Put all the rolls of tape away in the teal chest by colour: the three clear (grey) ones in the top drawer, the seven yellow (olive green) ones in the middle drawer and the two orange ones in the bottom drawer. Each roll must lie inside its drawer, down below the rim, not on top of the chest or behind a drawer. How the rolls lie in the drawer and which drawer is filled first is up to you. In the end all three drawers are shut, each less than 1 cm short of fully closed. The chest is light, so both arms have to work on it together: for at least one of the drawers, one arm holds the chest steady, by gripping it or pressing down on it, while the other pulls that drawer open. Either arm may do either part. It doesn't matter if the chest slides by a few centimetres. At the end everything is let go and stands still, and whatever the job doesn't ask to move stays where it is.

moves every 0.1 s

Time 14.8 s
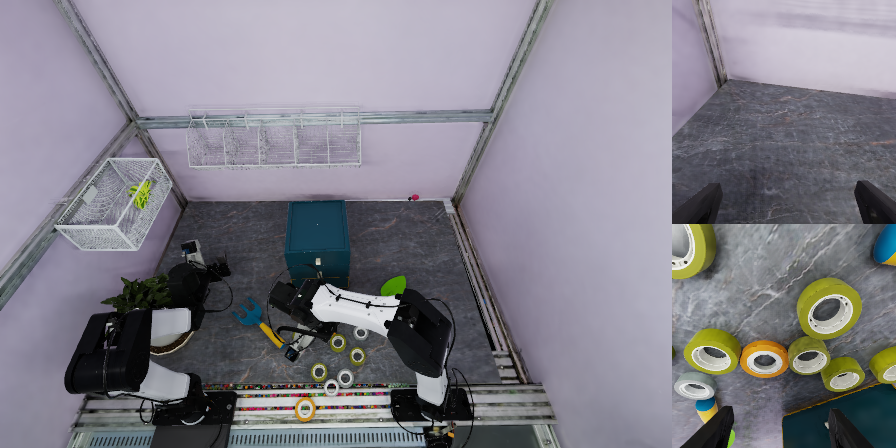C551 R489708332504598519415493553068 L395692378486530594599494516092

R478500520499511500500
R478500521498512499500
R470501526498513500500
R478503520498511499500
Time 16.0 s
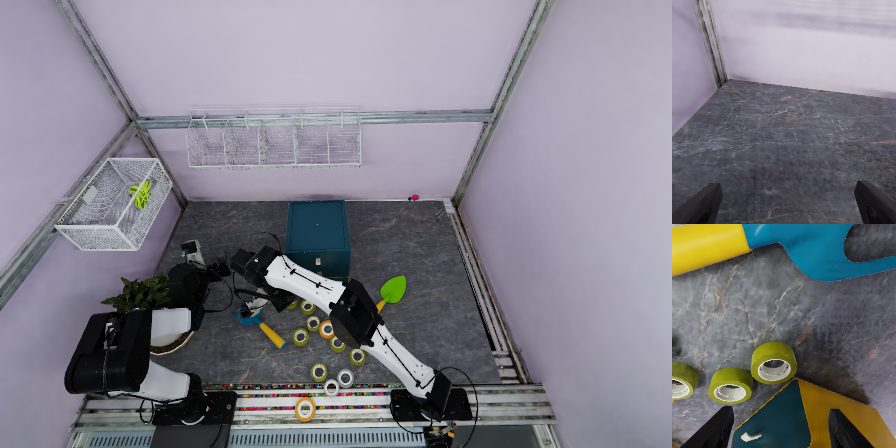C551 R462709352504598519436487576068 L395692378486530594599494516092

R502524508494512497500
R507530504494509497500
R513525498494505495500
R509522497496503498500
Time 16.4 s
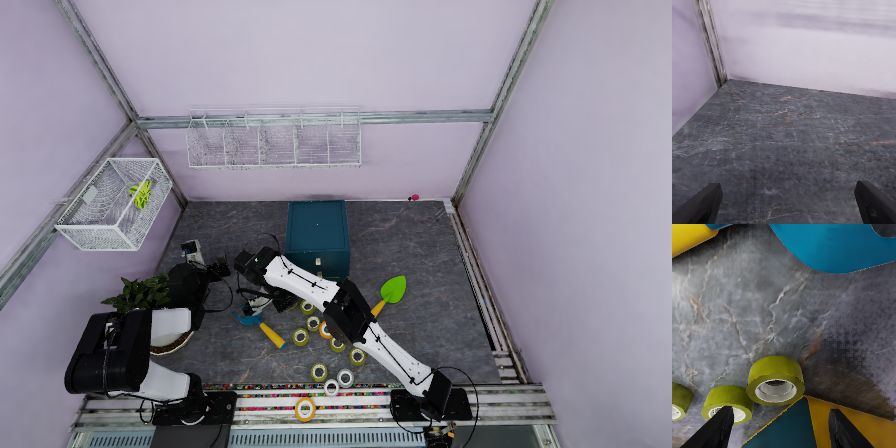C551 R464716353510598515443493582068 L395692378486530594599494516092

R502514501
R502513501
R497503505501502504500
R494495507502502506500
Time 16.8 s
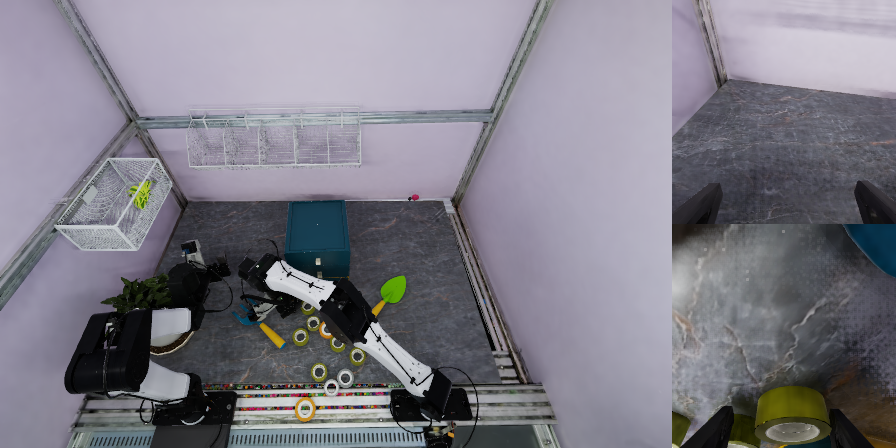C551 R466723352513598512443497582068 L395692378486530594599494516092

R495494507502501506500
R498497505501501505500
R499499504501501504500
R498499505501501504500
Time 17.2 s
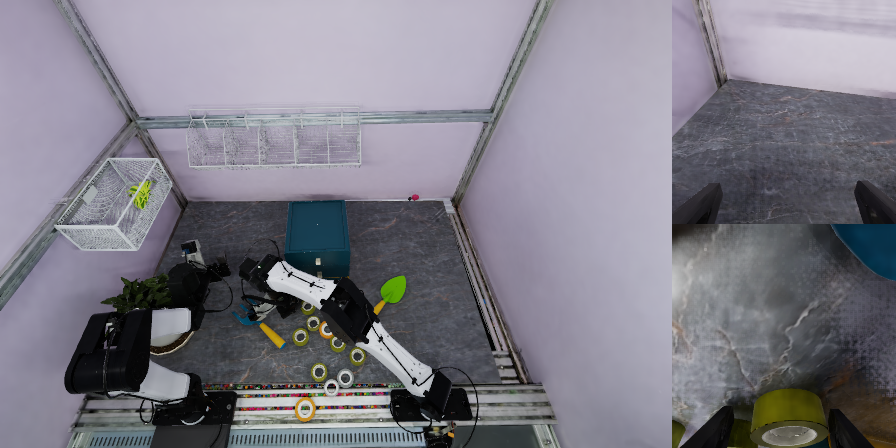C551 R466724352511599513444495582068 L395692378486530594599494516092

R498499505500501503500
R498499505500501503500
R499499504
R499499505
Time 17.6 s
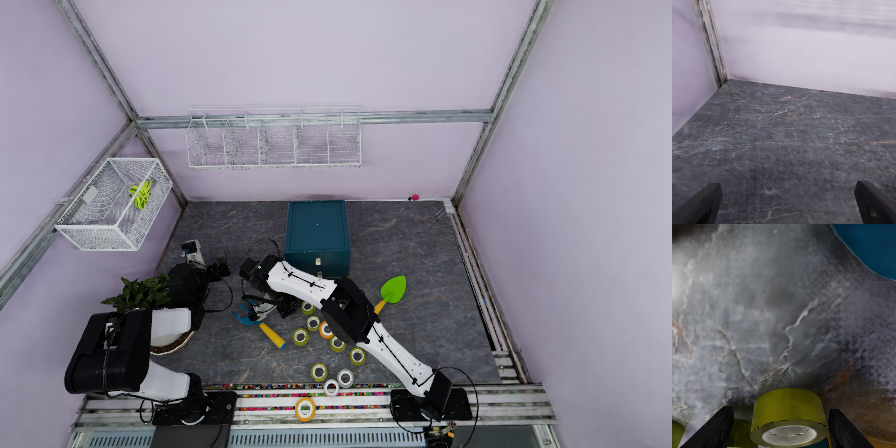C551 R466724352511599513444495582068 L395692378486530594599494516092

R499499504
R499499504
R499499504
R499499504
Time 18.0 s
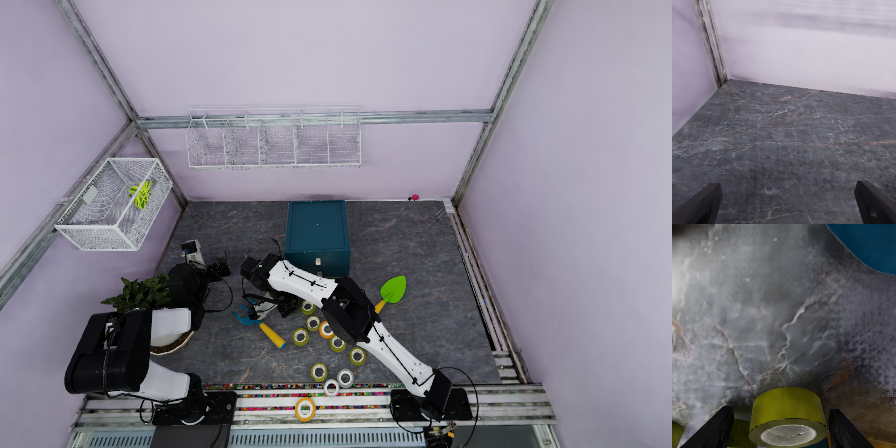C551 R466724352510599512444495583068 L395692378486530594599494516092

R499499503
R499499502
hold
hold
hold
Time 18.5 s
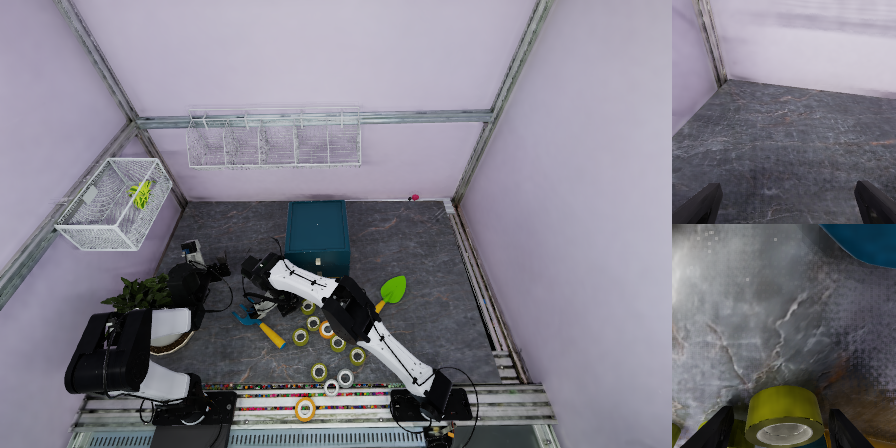C551 R466724353509599512445495583068 L395692378486530594599494516092

R499499500501500500460
R500499500500500500460
R500499499500500500460
R502499498499500499460
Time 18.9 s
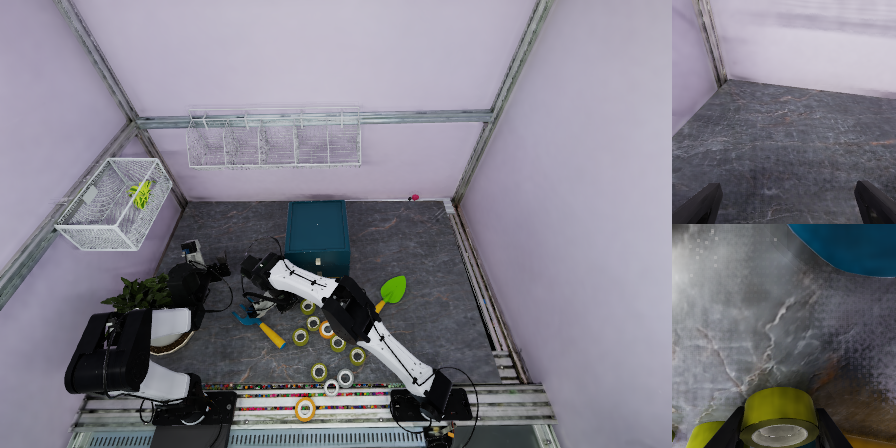C551 R465724353507599513445493583048 L395692378486530594599494516092

R502499498499500499460
R502499498499500499460
R502490497
R501481497
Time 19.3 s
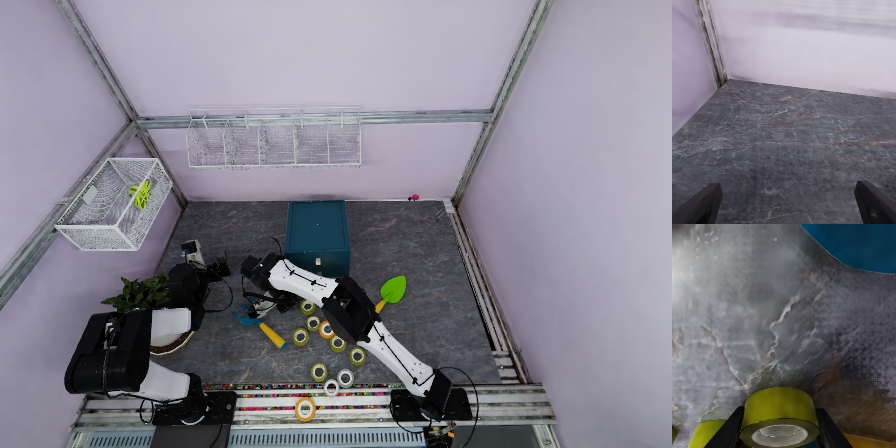C551 R465723353508599513445494583048 L395692378486530594599494516092

R498470489498500498490
R495463481496500496490
R504474468494500494490
R513494452491499491490
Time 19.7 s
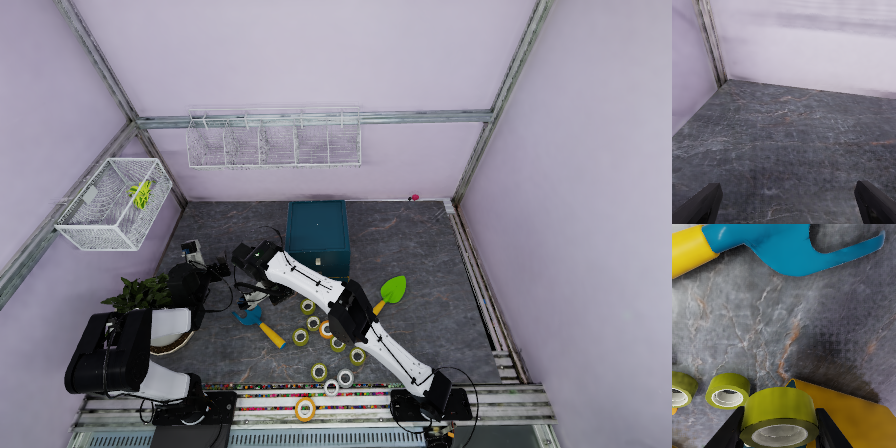C551 R463710351505599514445491583048 L395692378486530594599494516092

R523511442488499488490
R519503446492500494490
R512491453497501501490
R510488457500501504490
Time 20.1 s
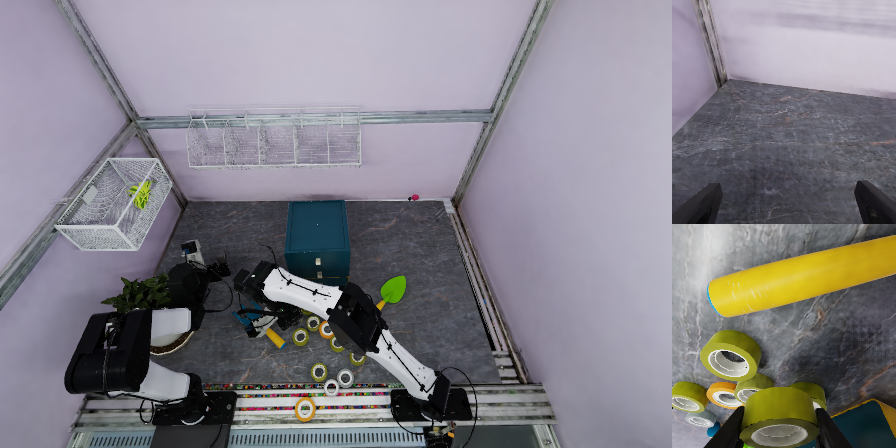C551 R472712334518598505443506582048 L395692378486530594599494516092

R502491470501501505490
R499497469501502504490
R500502465501503503490
R505504456501502501490
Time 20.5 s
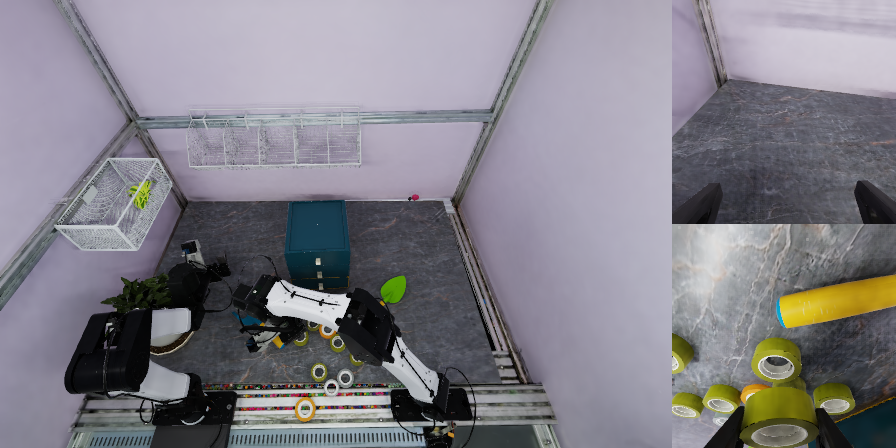C551 R475710324517598506443505582048 L395692378486530594599494516092

R502500464501502502490
R498503467502502503490
R499508470503503503490
R502513470502503501490
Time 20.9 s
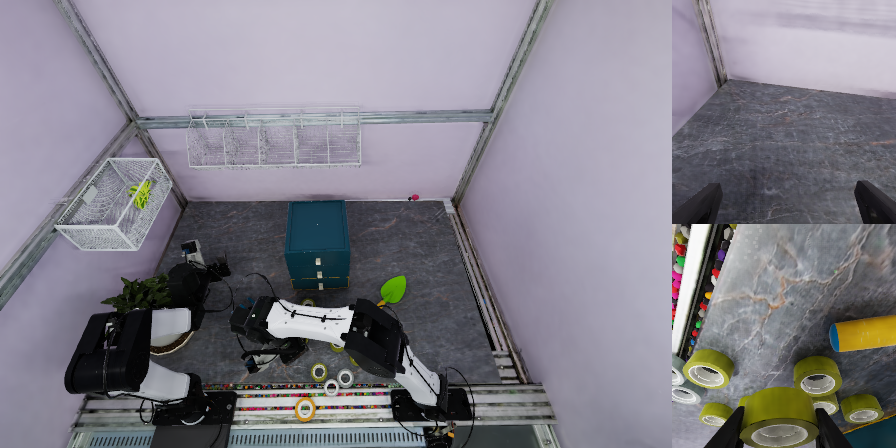C551 R477712313517598508443503582048 L395692378486530594599494516092

R499517478502503501490
R496517488502503502490
R496517496502503502490
R497517498
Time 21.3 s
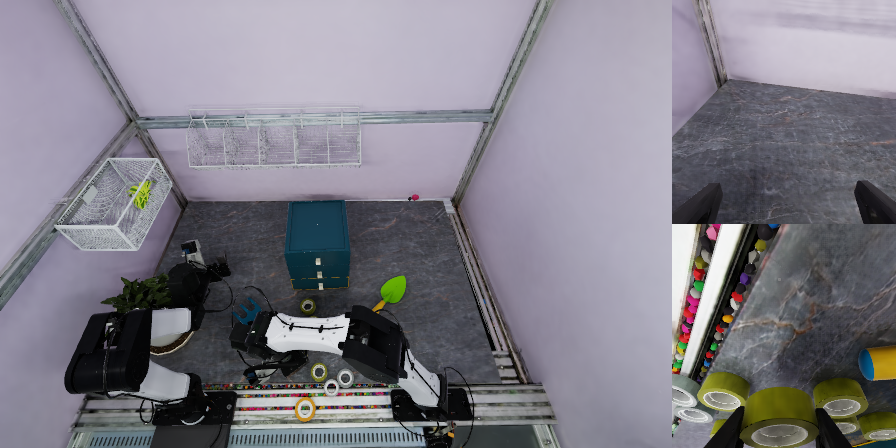C551 R477716308516598509443502582048 L395692378486530594599494516092

R497513499
R498512498
R498513498
R500515498
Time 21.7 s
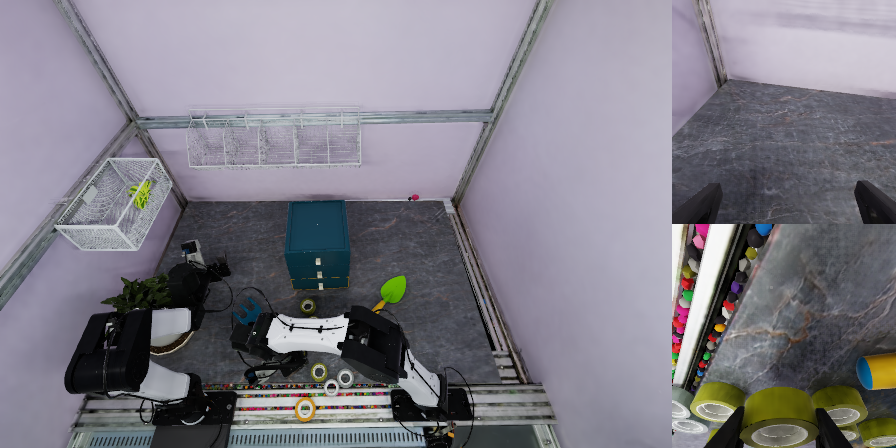C551 R476717308514599509444500583048 L395692378486530594599494516092

R500517497
R501518497
R501516497
R501515497
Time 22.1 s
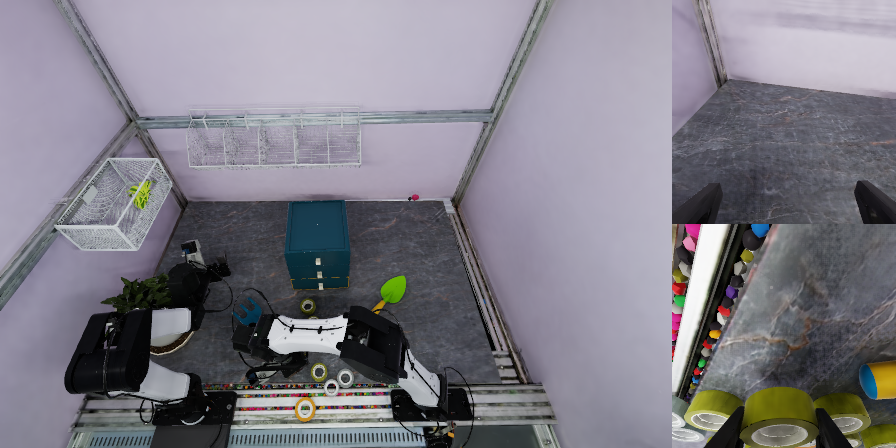C551 R476719308513599509444500583048 L395692378486530594599494516092

R501513497
R502512497
R502512497
R503512497
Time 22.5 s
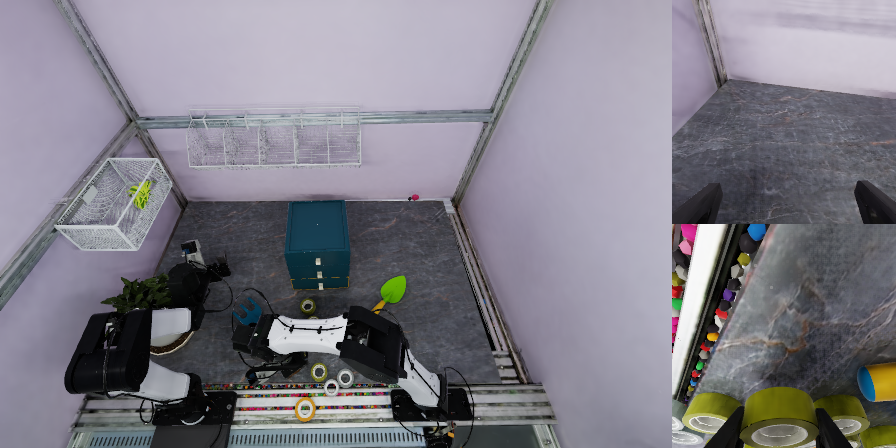C551 R476720308513599510444499583048 L395692378486530594599494516092

R503511497
R502508497
R500504498
hold
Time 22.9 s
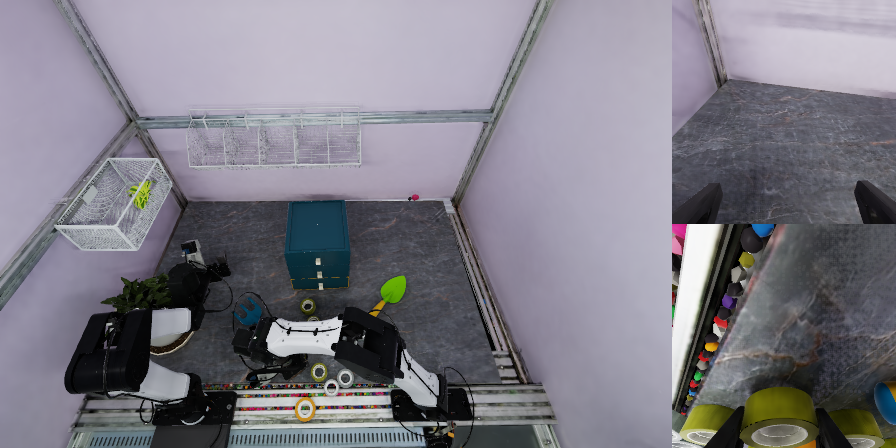C551 R477723308516598509445501583048 L395692378486530594599494516092

hold
hold
hold
R500499500500500500514
R500499500500500500514
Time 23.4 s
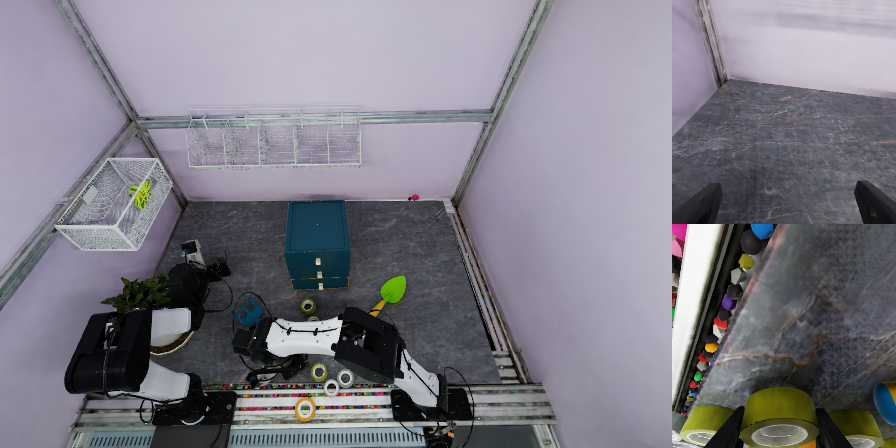C551 R476723308515598509445501583054 L395692378486530594599494516092

R500499500500500500513
hold
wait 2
R500491500
R500482500
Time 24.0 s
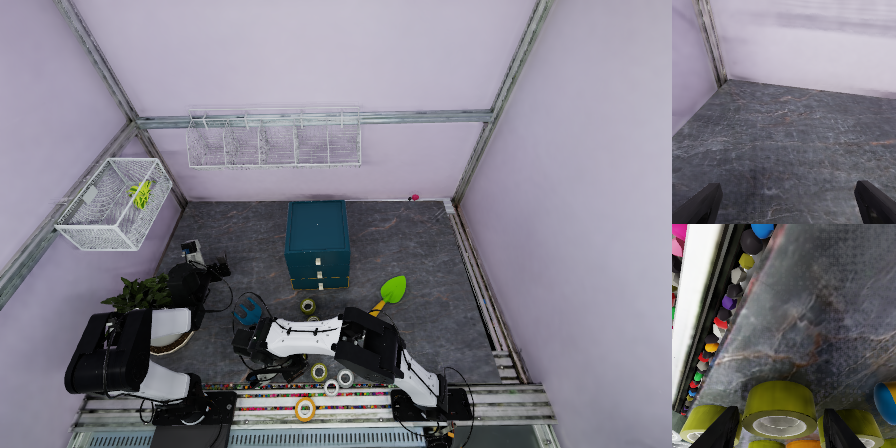C551 R477722308516598509445501583060 L395692378486530594599494516092

R501471503500496500500
R500461507500492501500
R503462521500485501525
R506463534500480502525
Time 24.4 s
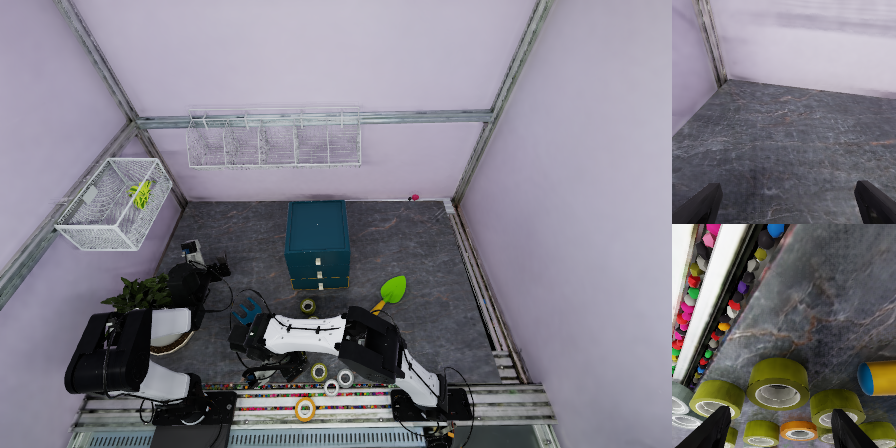C551 R476717310516598509439503579078 L395692378486530594599494516092

R507469534500481502514
R507476540500479501500
R504480542499477501500
R502483538499477501500
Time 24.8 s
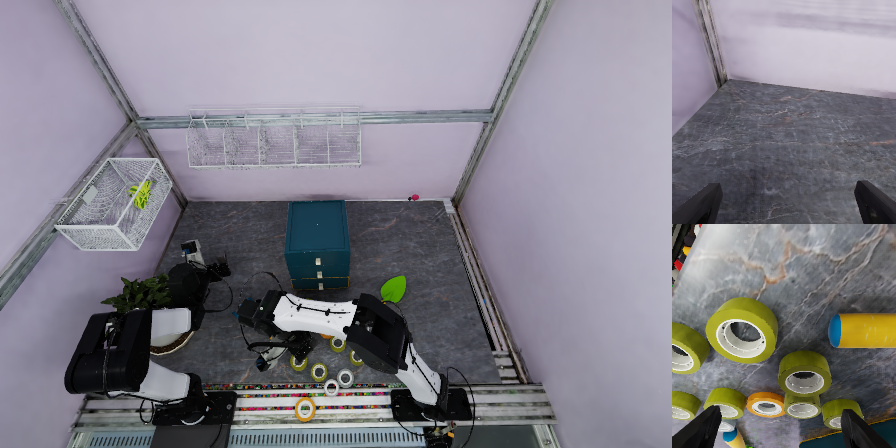C551 R478713322514599510427504568085 L395692378486530594599494516092

R502486541499476501500
R504490544499475499500
R503493540499477499500
R502498542499476500500
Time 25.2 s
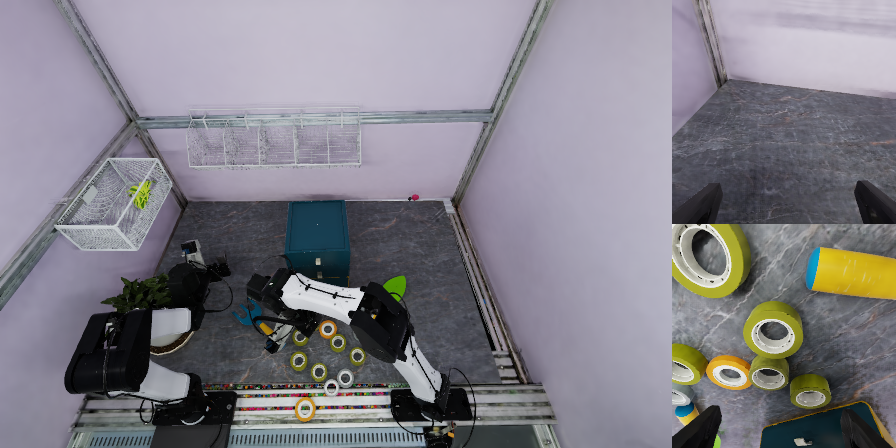C551 R478710334511599511417504555085 L395692378486530594599494516092

R503504541499475499500
R500504534499478500500
R497509531500479502500
R496512525501481504500
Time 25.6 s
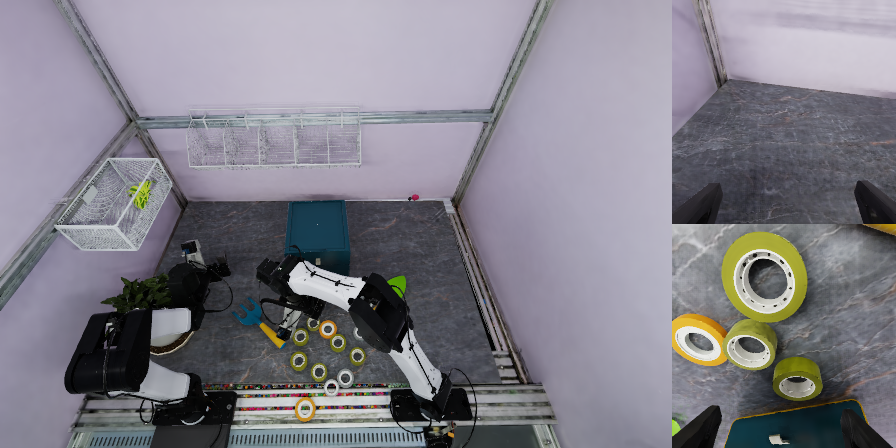C551 R479713346510599512407505537085 L395692378486530594599494516092

R495512520501484504500
R497516513501488503500
R497515509500491503500
R499516507500494502500
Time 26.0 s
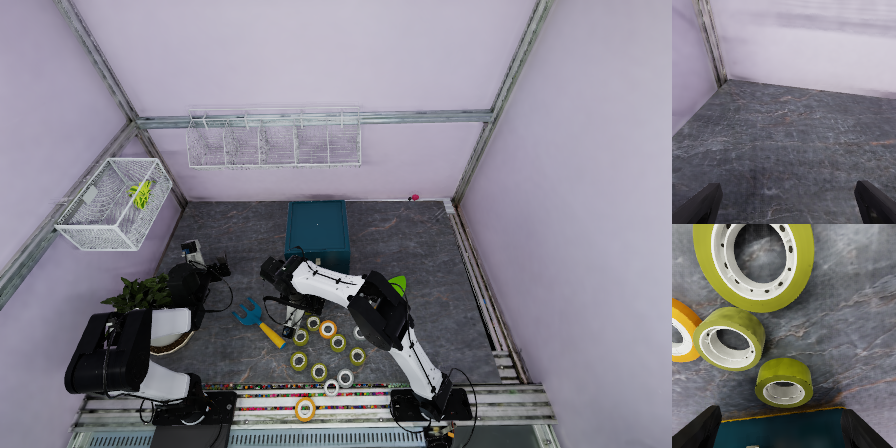C551 R478717350506599514404502527085 L395692378486530594599494516092

R499513506500495502500
R499512505500497502500
R500512505
R501512505
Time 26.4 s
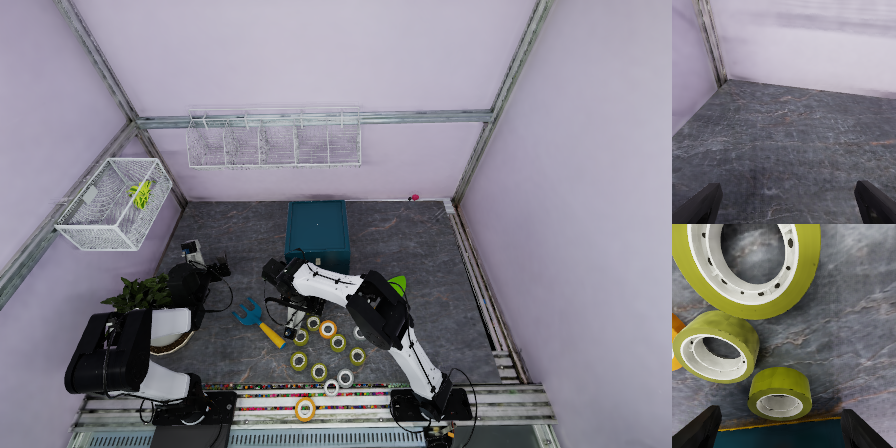C551 R478719351505599514403501525085 L395692378486530594599494516092

R501512505
R502511504
R501508503
R502506502
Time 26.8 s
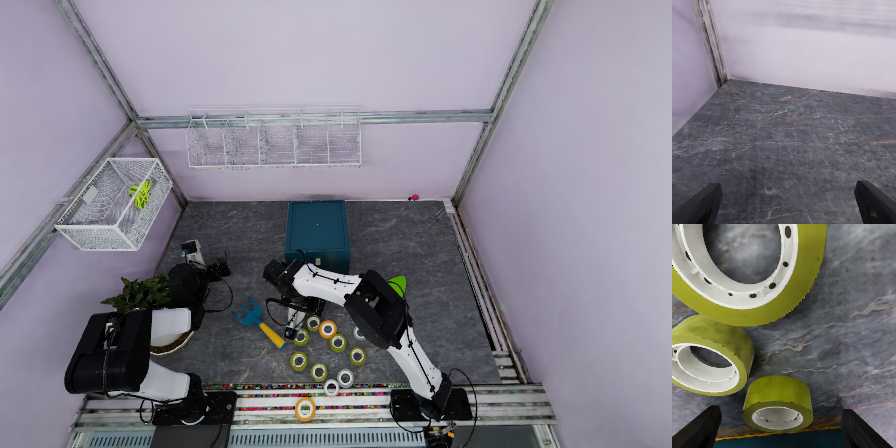C551 R478722351504599515403501525085 L395692378486530594599494516092

R502504502
R502504502
R502504502
R503504502
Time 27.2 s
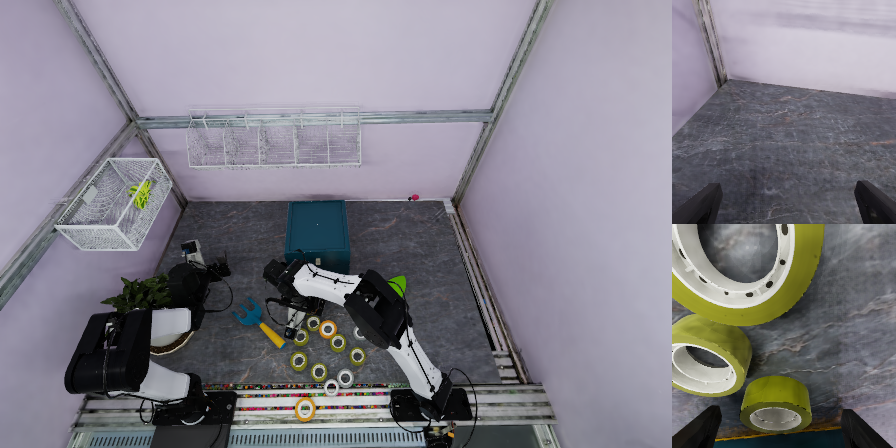C551 R477722351504599515403500525085 L395692378486530594599494516092

R503503501
R502502500
hold
hold
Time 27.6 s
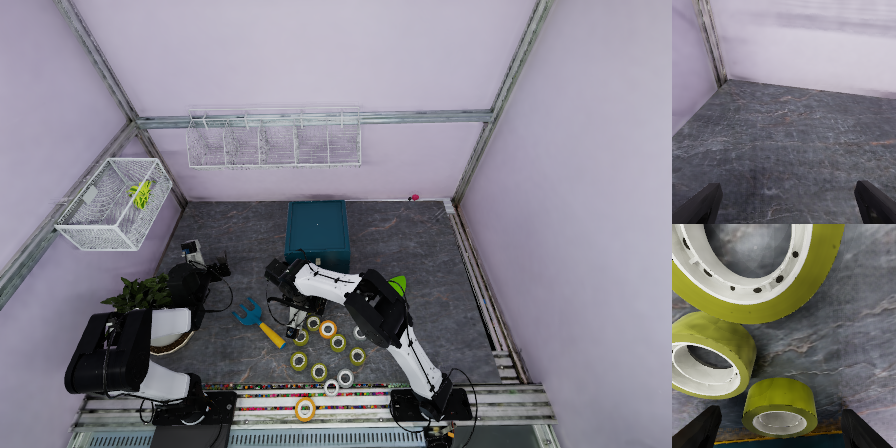C551 R478723352504599514403501524085 L395692378486530594599494516092

hold
hold
R500500500500500500460
R500500500500500500460
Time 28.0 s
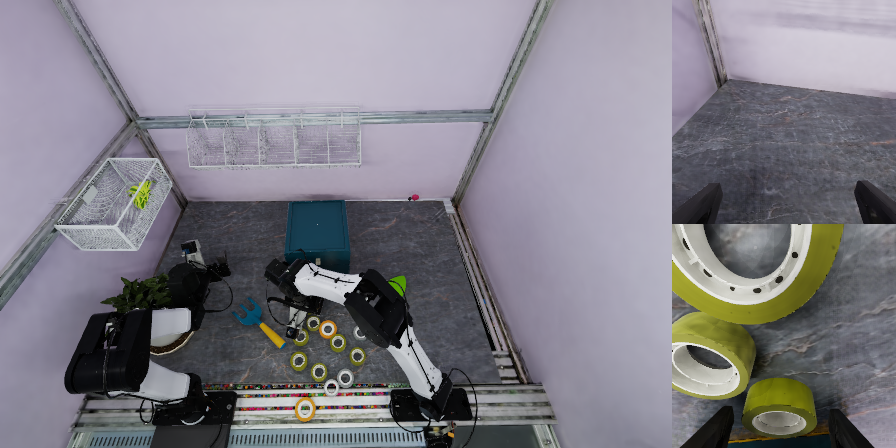C551 R478723352504599514403501524068 L395692378486530594599494516092

R500500500500500500460
R500500500500500500460
R500500500500500500460
R500500500500500500460
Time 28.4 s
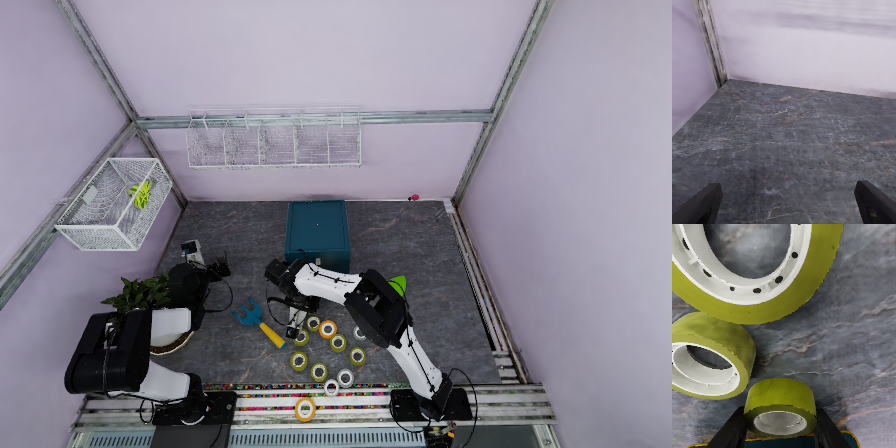C551 R478723352504599514403501524047 L395692378486530594599494516092

R500500500500500500460
R500491500
R500483500
R505469499501502499490 L506499497499500500460
R510456499501504499490 L512499494498500499460
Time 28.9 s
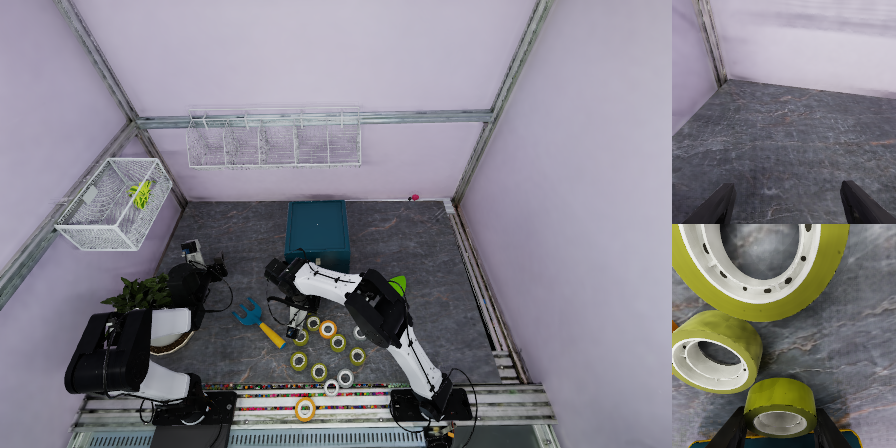C551 R479722351505599513403502524047 L395692378486530594599494516073

R510455500502504500490 L512499493498500499473
R520451499504506501490 L520497487497500499493
R528450499505508501490 L525500483495499499500
R537451497505509500490 L531501479494499498500
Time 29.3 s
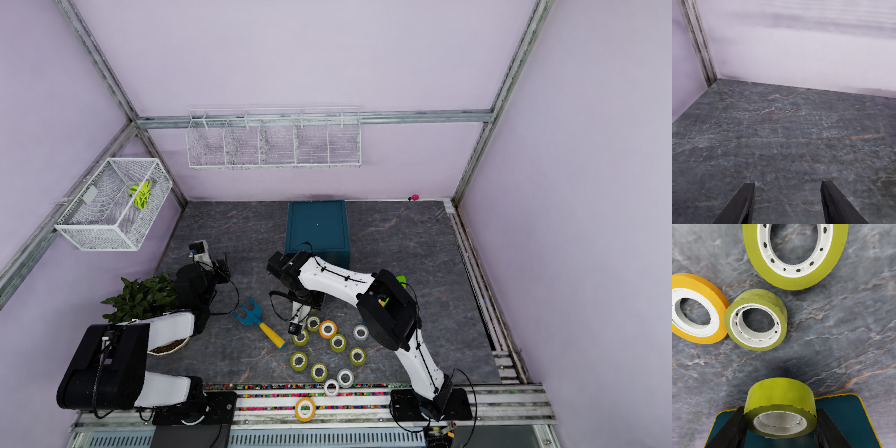C551 R484711350506599513404502527047 L404689375490531594599494513046

R531463497504508499490 L519503483495498498500
R533468496503507498490 L516507482493496499500
R535470495504508498490 L521508480492496499500
R542466494504508498490 L529506476492497499500
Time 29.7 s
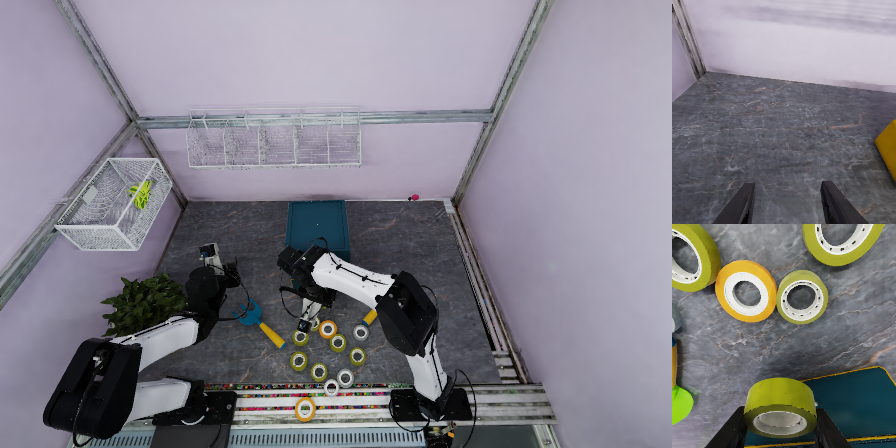C551 R491705349508599513405503532047 L412688372491535593599493512046

R532468497504507499490 L519504481494497499500
R532466497505507500490 L515505482494495500500
R534469495504508499490 L518506481493494501500
R542467492504508498490 L528503479494496501500
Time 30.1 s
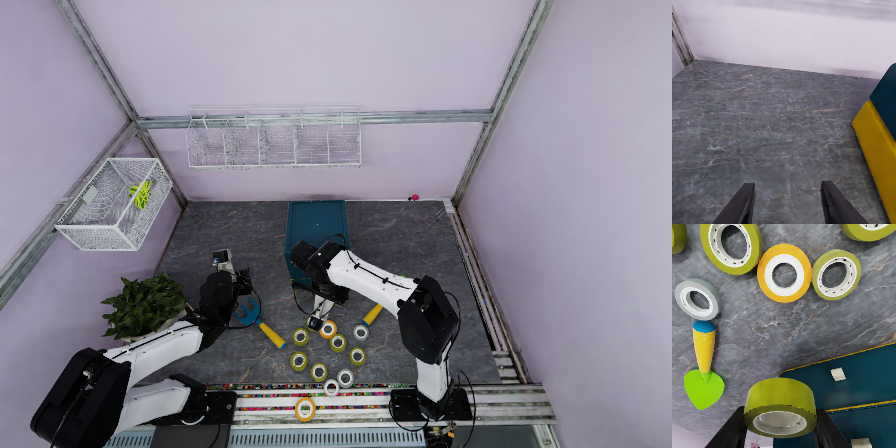C551 R502697348510598515408503538047 L424690365493540591599493510046

R533471495504507499490 L518498486497496500500
R534470495504507499490 L514495488498494500500
R536471494504507499490 L518495486498494500500
R543469492504508498490 L528493483498495501500
